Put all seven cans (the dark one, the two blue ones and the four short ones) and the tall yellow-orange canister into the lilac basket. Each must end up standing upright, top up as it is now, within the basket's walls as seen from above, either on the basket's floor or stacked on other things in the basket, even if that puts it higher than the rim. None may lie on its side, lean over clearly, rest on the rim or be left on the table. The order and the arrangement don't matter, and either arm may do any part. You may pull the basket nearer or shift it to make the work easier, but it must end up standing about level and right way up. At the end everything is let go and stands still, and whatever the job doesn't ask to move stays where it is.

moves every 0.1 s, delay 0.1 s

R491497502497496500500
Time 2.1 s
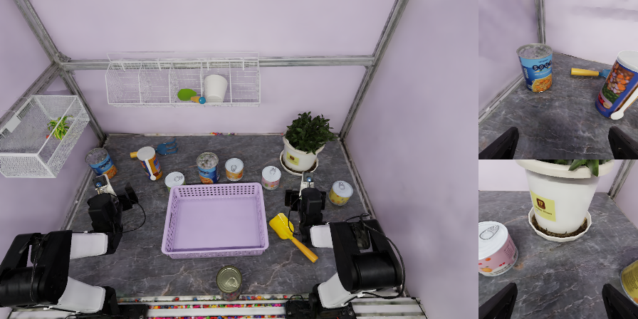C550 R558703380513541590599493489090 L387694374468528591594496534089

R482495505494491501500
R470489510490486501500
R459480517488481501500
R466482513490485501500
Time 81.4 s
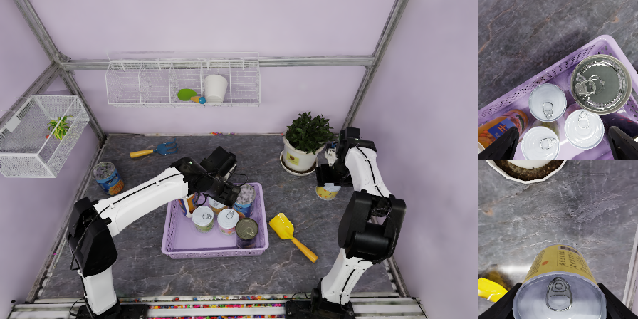C550 R578691376501598521600499499075 L484683365520589542587503452088

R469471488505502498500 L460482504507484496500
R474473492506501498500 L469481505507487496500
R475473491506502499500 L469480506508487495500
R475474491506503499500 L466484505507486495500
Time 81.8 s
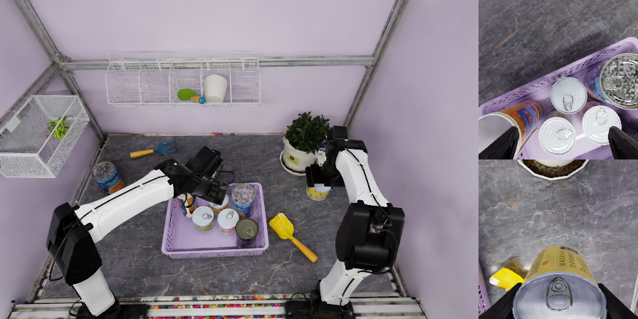C550 R567686373500597523600499501075 L473680365515587547593504463088

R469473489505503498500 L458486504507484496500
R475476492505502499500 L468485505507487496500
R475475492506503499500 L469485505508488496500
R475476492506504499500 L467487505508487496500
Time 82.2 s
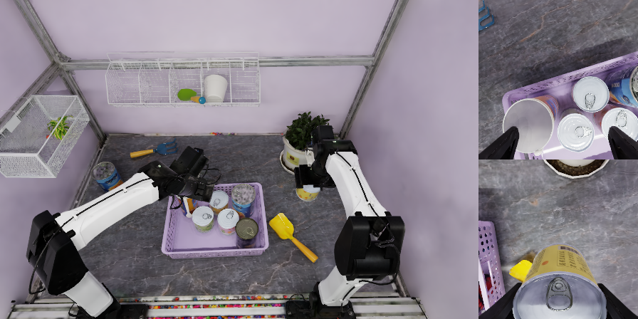C550 R556681369500597525600500502075 L461679366509585552597505475088

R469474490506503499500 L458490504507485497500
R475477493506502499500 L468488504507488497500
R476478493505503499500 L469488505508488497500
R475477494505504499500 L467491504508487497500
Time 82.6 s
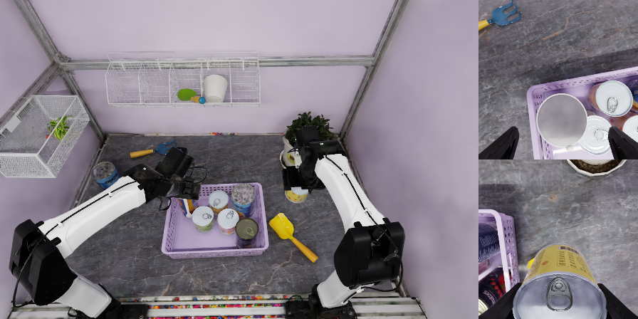C550 R546678366499597525600500503075 L451678367503583556599505486088

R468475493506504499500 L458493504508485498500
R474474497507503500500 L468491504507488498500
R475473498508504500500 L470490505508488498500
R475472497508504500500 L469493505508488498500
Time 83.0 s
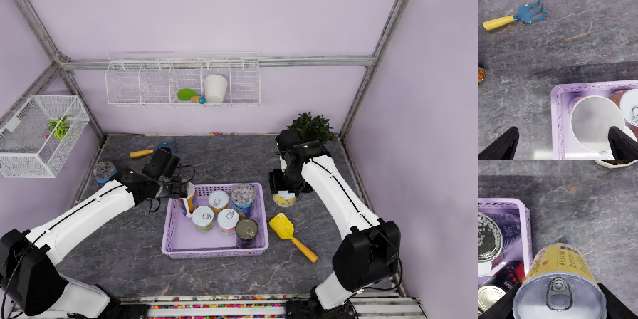C550 R536677361500597524600499505075 L440678367496581558600506498088

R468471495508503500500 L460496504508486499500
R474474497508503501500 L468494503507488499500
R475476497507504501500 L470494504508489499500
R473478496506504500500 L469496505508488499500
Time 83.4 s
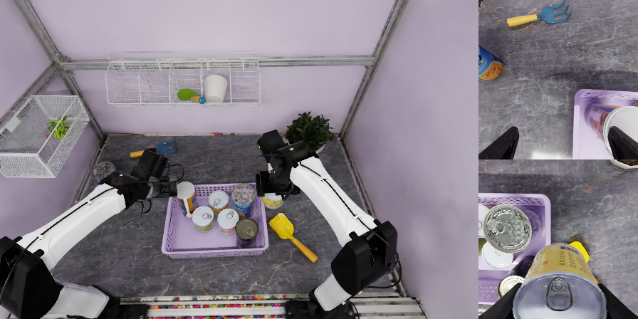C550 R525673357498597526600500506075 L429680368488579560599507511088

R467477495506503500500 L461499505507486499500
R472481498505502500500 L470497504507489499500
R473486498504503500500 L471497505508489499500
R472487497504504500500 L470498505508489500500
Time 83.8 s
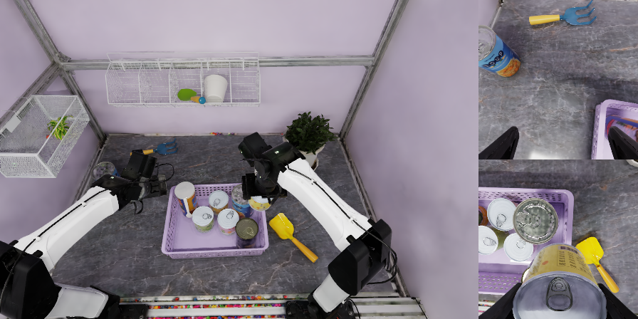C550 R514670353497596527600501508075 L418682369480577560597507522088

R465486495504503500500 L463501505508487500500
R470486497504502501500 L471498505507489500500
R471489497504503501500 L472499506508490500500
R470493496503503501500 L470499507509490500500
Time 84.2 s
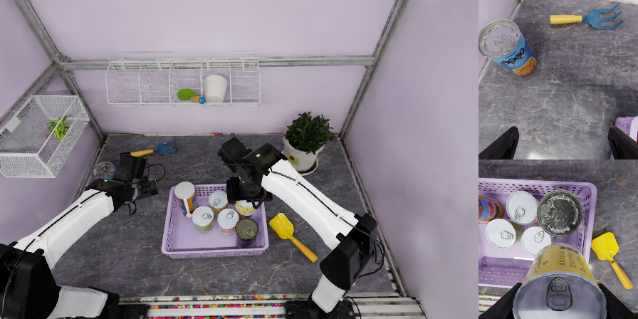C550 R504669349496596526600502509075 L409685369473576559594508532088

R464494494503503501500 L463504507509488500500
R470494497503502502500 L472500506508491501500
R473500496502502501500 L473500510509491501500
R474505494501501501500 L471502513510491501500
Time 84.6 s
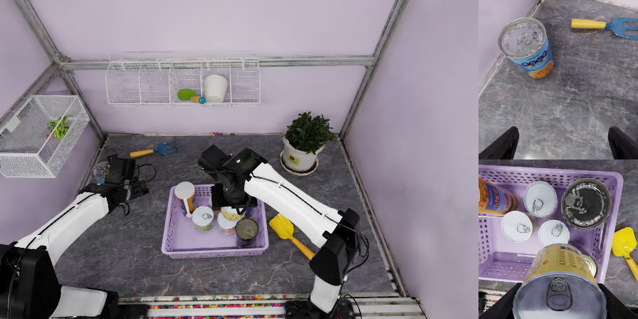C550 R494671345496597524599502511075 L399688370467574559590506543088

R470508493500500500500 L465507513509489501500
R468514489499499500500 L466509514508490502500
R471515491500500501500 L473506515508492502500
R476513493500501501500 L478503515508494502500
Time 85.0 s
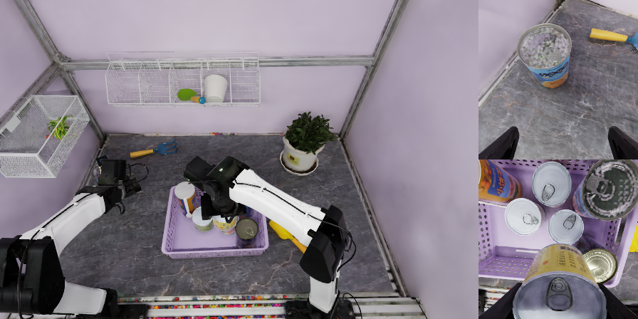C550 R485677339498598519599499513075 L388692374459570558584504554088

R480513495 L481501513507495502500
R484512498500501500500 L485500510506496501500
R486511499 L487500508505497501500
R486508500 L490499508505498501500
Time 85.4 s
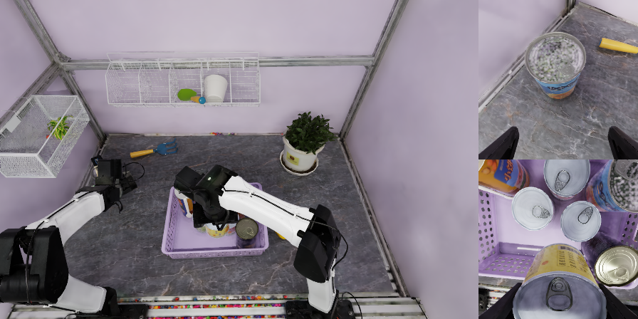C550 R481682336498598517599499513075 L383693377456568559582503558088

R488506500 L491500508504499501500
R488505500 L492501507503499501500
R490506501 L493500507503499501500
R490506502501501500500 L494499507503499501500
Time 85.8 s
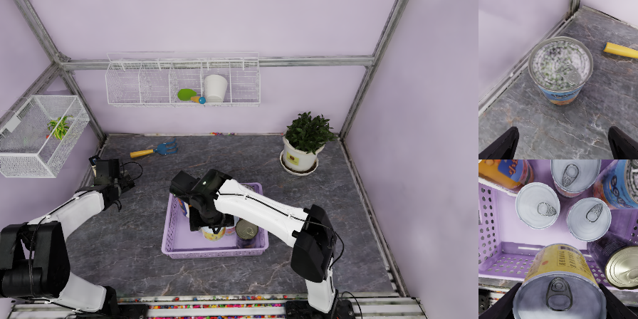C550 R479684335497598518599500513075 L381695378455567559581503559088

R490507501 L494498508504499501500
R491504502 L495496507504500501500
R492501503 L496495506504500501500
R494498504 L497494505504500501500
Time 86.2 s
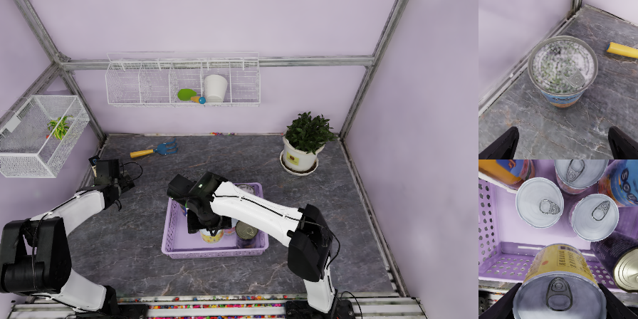C550 R477686334498599516599500513075 L380696379454567558580503559088

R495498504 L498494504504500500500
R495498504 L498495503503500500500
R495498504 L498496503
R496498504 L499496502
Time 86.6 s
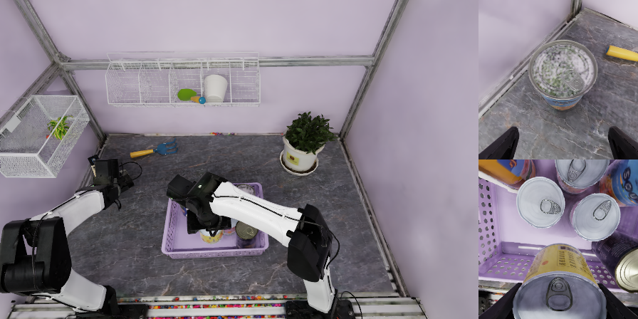C550 R477686334498599516599499513075 L379695379454566559580502560088

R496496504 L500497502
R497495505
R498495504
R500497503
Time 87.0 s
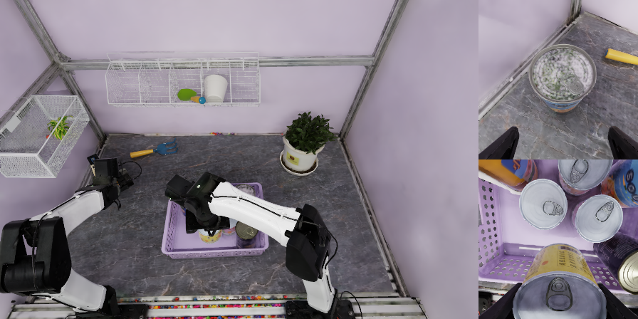C550 R476686335498598517599500513075 L379695380454565560580502560088

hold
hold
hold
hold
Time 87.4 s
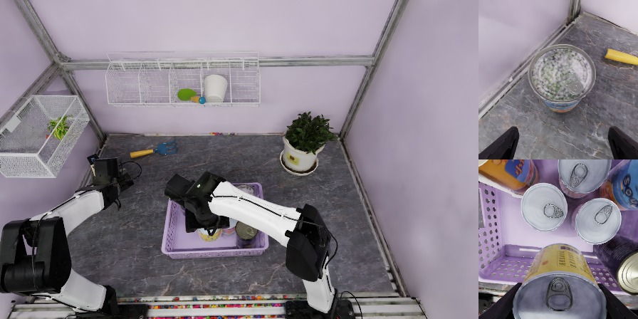C550 R476685335498598519599500513075 L379695380454565561580501559088

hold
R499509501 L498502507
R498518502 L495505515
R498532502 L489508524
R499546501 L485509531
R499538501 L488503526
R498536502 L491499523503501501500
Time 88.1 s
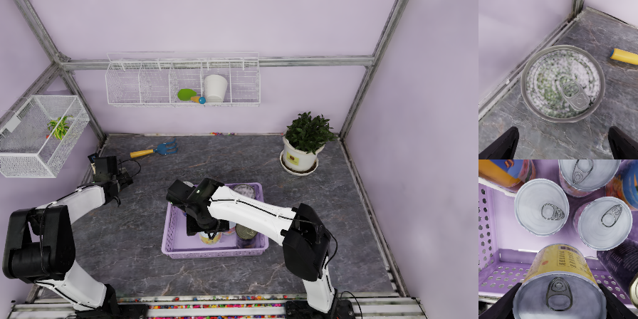C550 R475694335499598518599499513075 L376699385454567558580503560088

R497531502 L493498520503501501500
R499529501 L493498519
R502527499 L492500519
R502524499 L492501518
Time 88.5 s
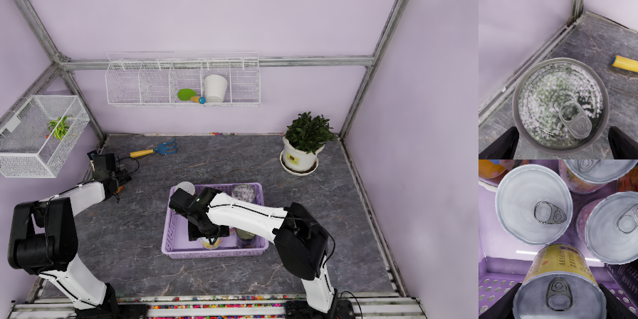C550 R475702336499598518599499513075 L373700389454566559580502560088

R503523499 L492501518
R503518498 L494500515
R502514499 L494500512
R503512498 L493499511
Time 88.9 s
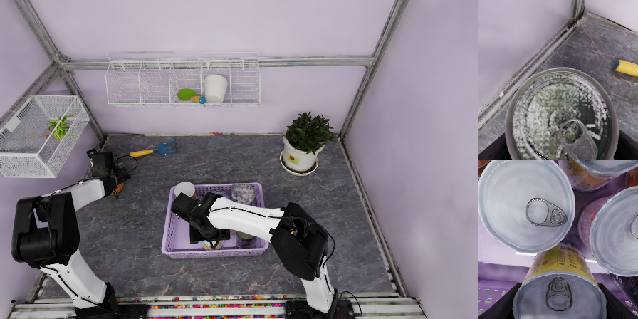C550 R475707336498598519599500513075 L371701392454566559580502560088

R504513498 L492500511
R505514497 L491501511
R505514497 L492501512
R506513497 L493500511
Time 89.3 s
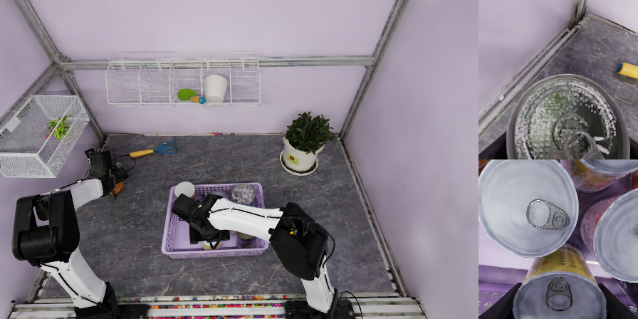C550 R475708336497598520599501513075 L369702393454566560580502560088

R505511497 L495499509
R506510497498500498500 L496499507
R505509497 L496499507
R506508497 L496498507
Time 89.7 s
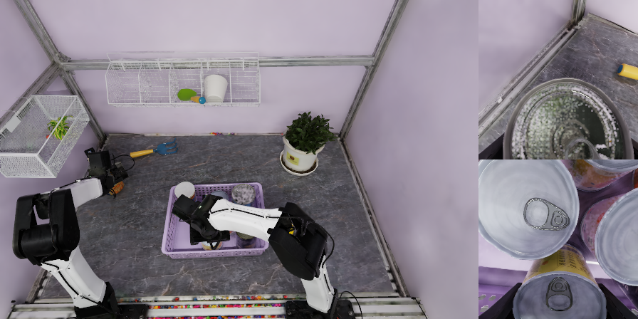C550 R475709336497598520599500513075 L368702393455566560581502559088

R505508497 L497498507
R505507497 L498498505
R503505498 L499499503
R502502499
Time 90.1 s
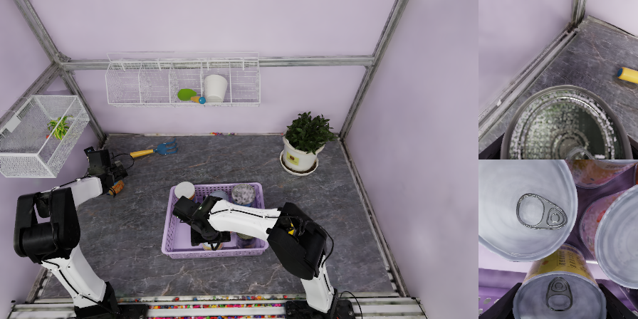C550 R476711335498598519599499513075 L367702395454565561580501559088

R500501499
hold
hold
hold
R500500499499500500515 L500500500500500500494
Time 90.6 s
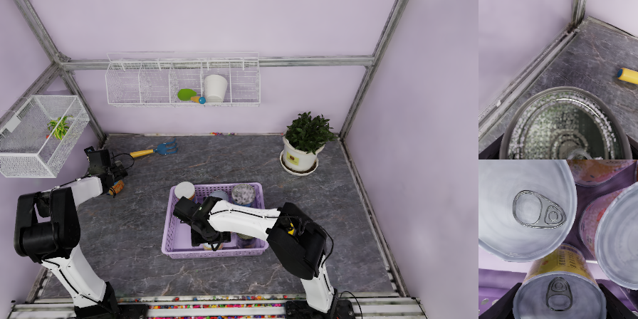C550 R476711335498598519599499513075 L367702395454565561580501559088

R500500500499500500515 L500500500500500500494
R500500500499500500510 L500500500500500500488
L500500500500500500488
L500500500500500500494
